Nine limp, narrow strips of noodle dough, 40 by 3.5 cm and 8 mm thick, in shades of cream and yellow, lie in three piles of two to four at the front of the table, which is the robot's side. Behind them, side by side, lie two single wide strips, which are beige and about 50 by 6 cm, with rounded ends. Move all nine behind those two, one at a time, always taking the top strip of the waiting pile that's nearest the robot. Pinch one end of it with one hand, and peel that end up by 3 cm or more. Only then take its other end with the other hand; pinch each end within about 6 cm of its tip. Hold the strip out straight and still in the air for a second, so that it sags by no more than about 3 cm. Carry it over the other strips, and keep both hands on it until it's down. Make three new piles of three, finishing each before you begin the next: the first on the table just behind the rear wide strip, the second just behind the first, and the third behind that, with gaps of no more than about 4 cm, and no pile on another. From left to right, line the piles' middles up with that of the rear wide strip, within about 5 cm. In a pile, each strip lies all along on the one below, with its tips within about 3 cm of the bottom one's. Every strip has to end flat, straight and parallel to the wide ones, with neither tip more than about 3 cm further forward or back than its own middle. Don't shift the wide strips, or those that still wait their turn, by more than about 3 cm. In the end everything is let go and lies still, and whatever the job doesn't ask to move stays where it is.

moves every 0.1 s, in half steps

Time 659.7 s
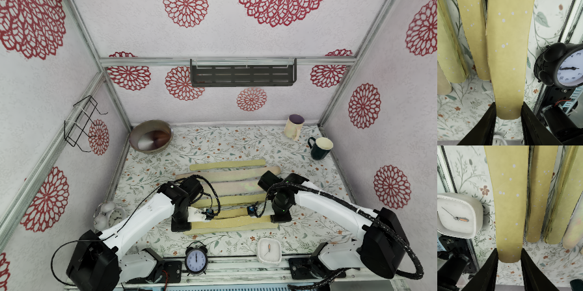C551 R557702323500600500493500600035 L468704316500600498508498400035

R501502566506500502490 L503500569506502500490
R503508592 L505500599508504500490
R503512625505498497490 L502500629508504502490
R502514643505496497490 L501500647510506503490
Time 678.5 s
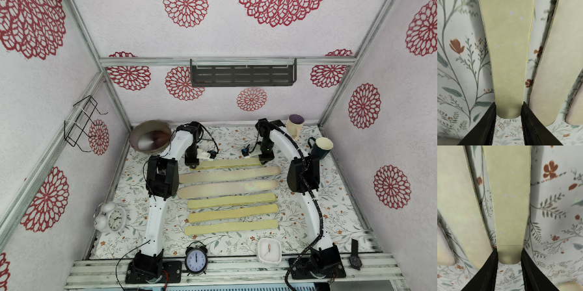C551 R559717402500600503493497600035 L469718395500600502506502400035

R501500498501500498514 L499500498499500502514
R501500498501500498511 L499500498500500500511
R499500498500500500507 L501500498500500500508
R483500494 L519500497
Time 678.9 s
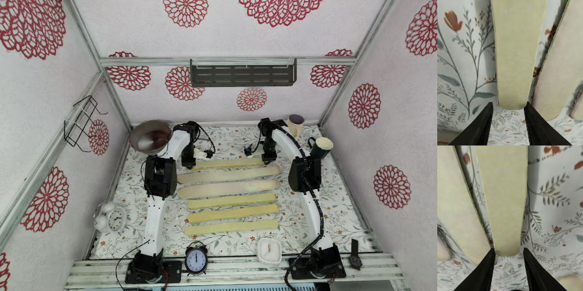C551 R564717403503600504495496600045 L464718396496600502509502400046

R470500490498496506500 L531500494500506494500
R473498493498496506500 L531500494500506494500
R474496495500496506500 L526500494500504494500
R479480494502498507500 L516486494
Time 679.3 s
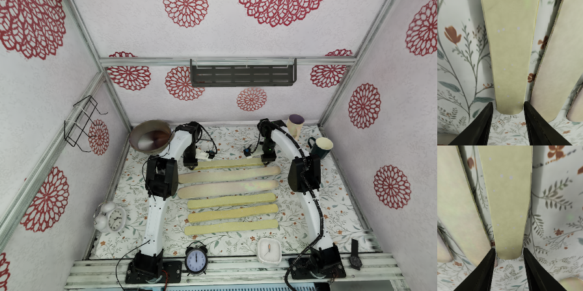C551 R562718402503600503494497600045 L467719395497600501507502400046

R486464492 L506468493503500497500
R492418500513500505500 L503426497511500499500
R494374507526500505500 L502384501521500499500
R493364465528500505500 L506372460525500498500
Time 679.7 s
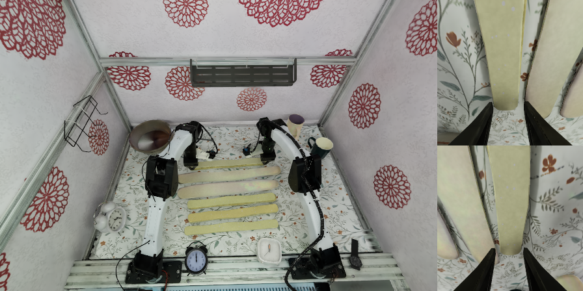C551 R561712401501600506493494600045 L468714393498600502506502400046

R490374421525500507500 L506372423526498496500
R493418370514502504500 L502410374517498498500
R490456363508502502500 L504446367511496499500
R493484360502504501500 L501478362504494499500
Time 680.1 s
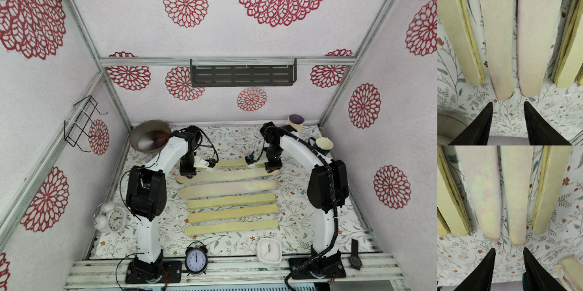C551 R560701377500600507491493599045 L469702370498600503503504400046

R496494358500506500500 L502490360502492499500
R498490357500506500500 L502488358502492499500
R499484355501506502500 L503482356503492497500
R496484356501506502500 L506482359503490495500
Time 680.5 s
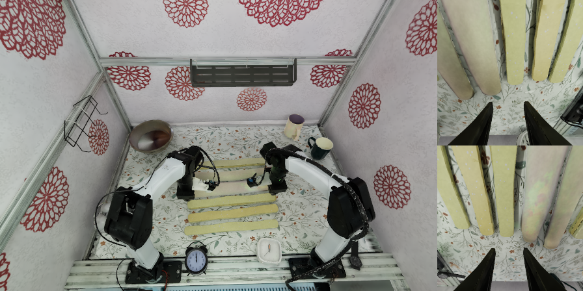C551 R560701350502600502490498599045 L468703343496600499502499400046

R494490356499508502500 L506488359502490494500
R488506365500508506500 L510504368502490492500
R485520374502510509500 L514518375502488492500
R488548418502512509500 L513548419504486493500
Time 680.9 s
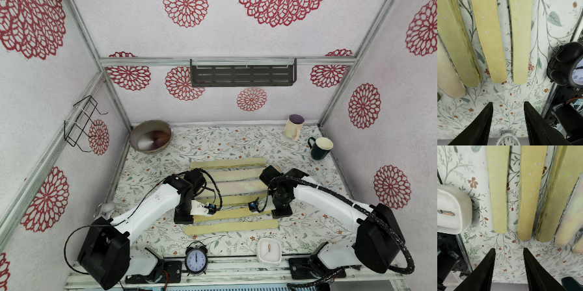C551 R559704325502600500488500599045 L469705320497600498500498400046

R487568463504512507500 L512570462506486491500
R494566492501512502500 L506566493503486495500
R498552499500510500500 L503548503503488497500
R495526505501506502500 L508522510505490495500
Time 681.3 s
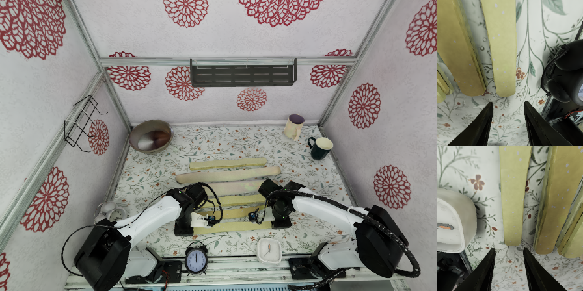C551 R559714321502600499492501600045 L468715314496600496504496400046

R495512505 L508508510505492495500
R494502507 L508500510505494495500
R495500505 L506498510505494495500
L504498507505494495500
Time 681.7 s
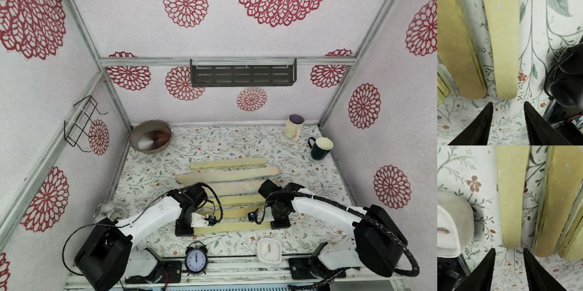C551 R559714321501600500492500600045 L469716314497600497505497400046

L502498507505494497500
L503498505503496497500
L503498505
L501498502
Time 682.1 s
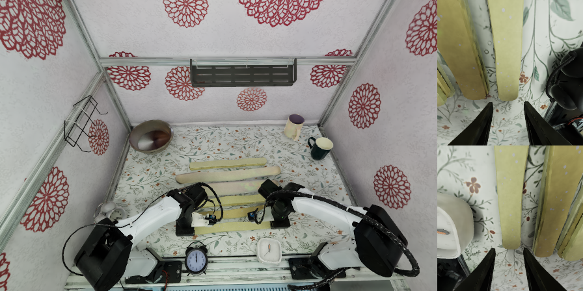C551 R559714321501600500493500600045 L469716315498600497506498400046

hold
hold
hold
hold
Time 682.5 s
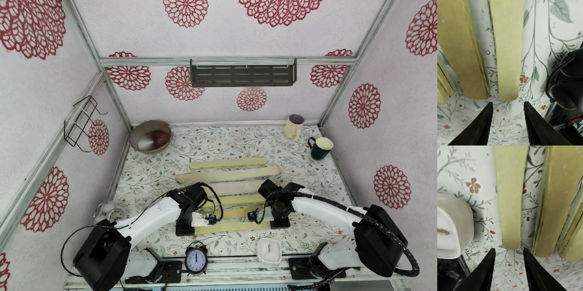C551 R559714321501600500493500600045 L470716315499600498506498400046

hold
L507512506502500499500
L514522510505498497500
L514530508502498499500
L511534507
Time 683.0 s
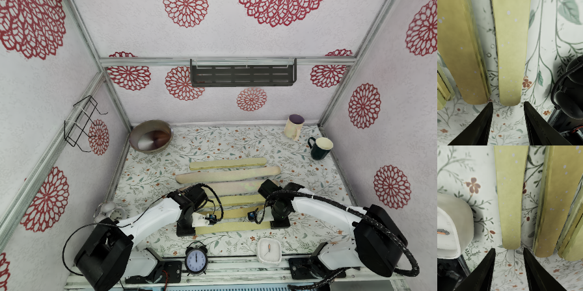C551 R559715321501600500493500600045 L470719316500600499508499400046

L506530502
L504524501499502502500
L502516499
L502512499
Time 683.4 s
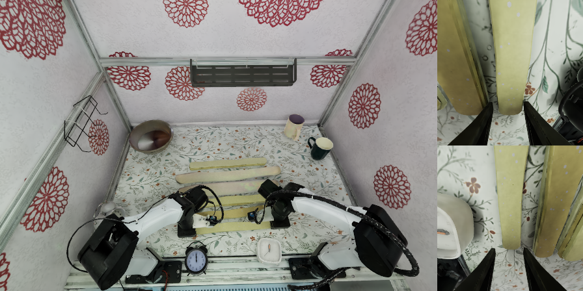C551 R559715321501600500493500600045 L470722315500600499508499400046

L501510498
L501506498
L502504501
L501504498
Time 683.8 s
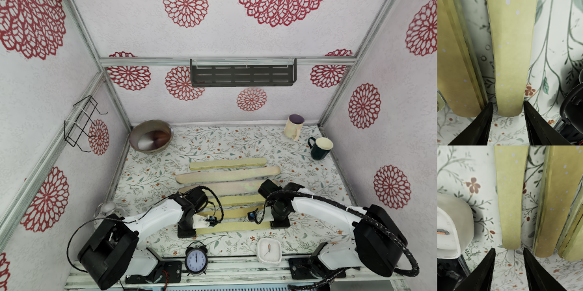C551 R559715321501600500493500600045 L470722315500600499508499400046

L501504498
hold
hold
hold
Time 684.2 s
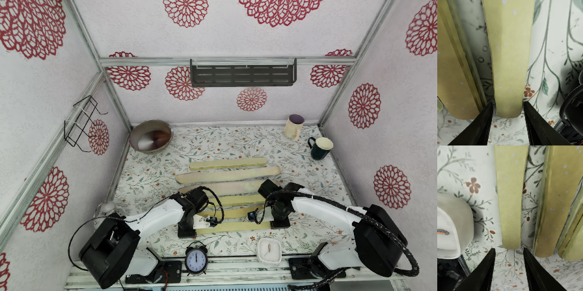C551 R559715321501600500493500600045 L471723315500600499507499400046

hold
hold
L499500502499500502482
L499500502499500502482
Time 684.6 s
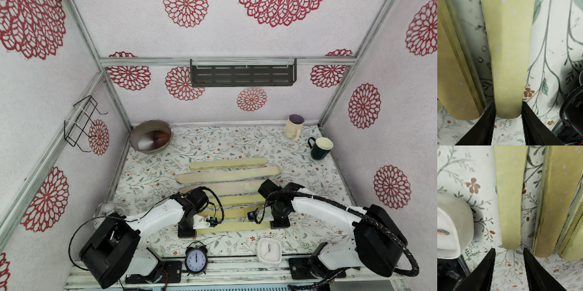C551 R559714321501600500493500600045 L471723315499600499507499400036

L499500502499500502490
L499500502499500502493
L499500502500500500493
L499500502500500500493
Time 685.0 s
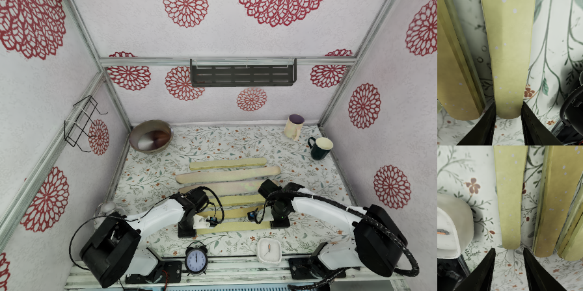C551 R559714321501600500493500600045 L471723315499600498507498400035

L495488495497500503490
L492476490495500505490
R500512506502498501500 L498456491495500505490
R501524513504496501500 L508438494
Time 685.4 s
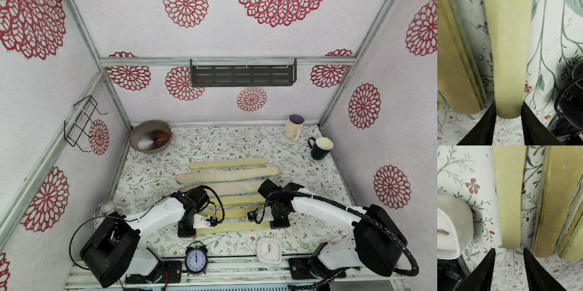C551 R558715322500600500493500600045 L471720315497600497507497400035

R501532511 L518436501500500500490
R507538504 L528442505503498495490
R511534499501496498500 L518460503503498495490
R511530497 L509474498
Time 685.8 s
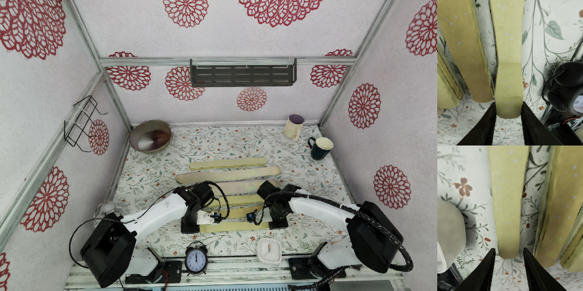C551 R558719322500600501491499600045 L474714316497600498506498400035

R511522497499498498500 L501484496
R514518495 L501484496
R512514495 L501484498
R512512495 L501484498
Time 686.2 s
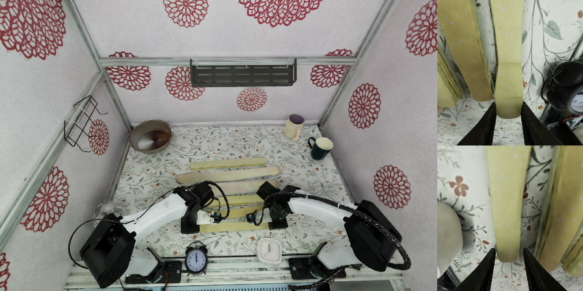C551 R558720323500600501491499600045 L474713316497600498507498400035

R512512495 L502486499
R512512495 L502492499
R512510493
R512508495
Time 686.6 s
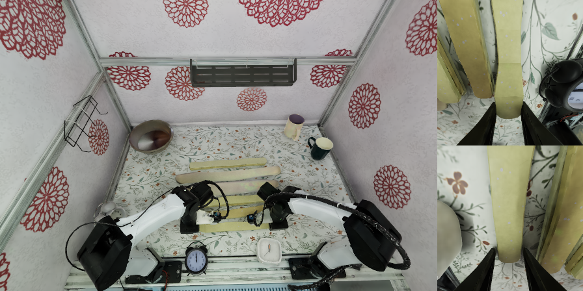C551 R559721322500600500491500600045 L474712316498600499507499400035

R507504498
hold
hold
hold
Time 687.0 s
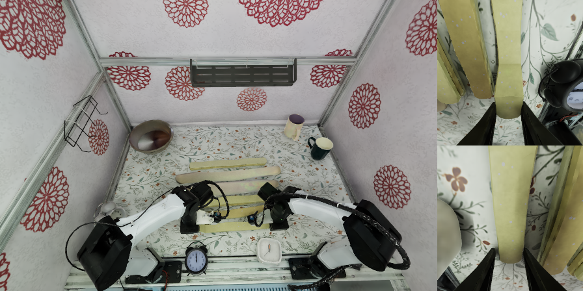C551 R559722322501600500491500600045 L474712315499600498507498400035

hold
hold
R502500501501500498482
R502500501501500498482
R502500501500500500490
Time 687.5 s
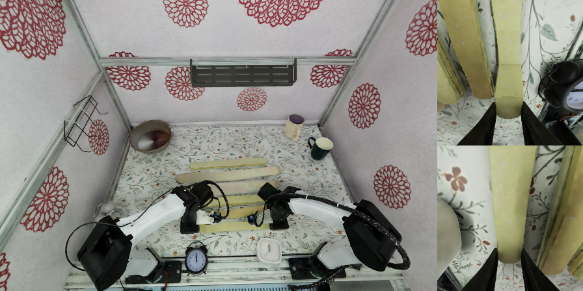C551 R559722322501600500491500600035 L474712315499600498507498400035

R500500500500500500492
R500500500500500500492
R500500500500500500492
R508486492497500497490 L494494498499500502490
R516474486493502494490 L489490495497500503490
R519444484492502492490 L481478493
